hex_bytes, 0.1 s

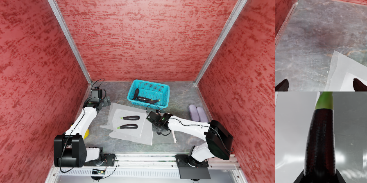R 150 807 319, 4 96 29, 100 -5 4, 36. L -279 707 484, -18 73 66, 97 1 25, 91. Camera 880, 0 77 64, 100 0 0

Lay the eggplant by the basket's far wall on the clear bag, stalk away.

7E080984E7D47D5800FFF800800800800800800008
